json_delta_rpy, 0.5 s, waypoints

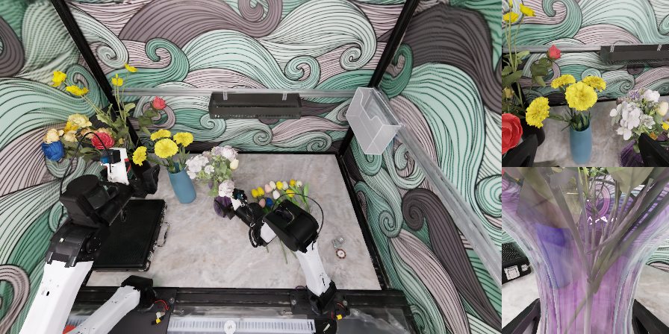R 369 55 126, 67 74 4, 74 -67 1, 80. L 278 263 415, 98 -14 -14, -13 -99 2, 92. Camera -128 -65 886, 66 1 -75, 1 -100 0

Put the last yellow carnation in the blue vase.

{"right": {"position": {"x": 0.1, "y": -0.1, "z": 0.0}, "grip": 0.64}, "left": {"position": {"x": -1.9, "y": -3.9, "z": -9.3}, "rotation": {"roll": 1.1, "pitch": 1.7, "yaw": -1.2}, "grip": 0.98}}
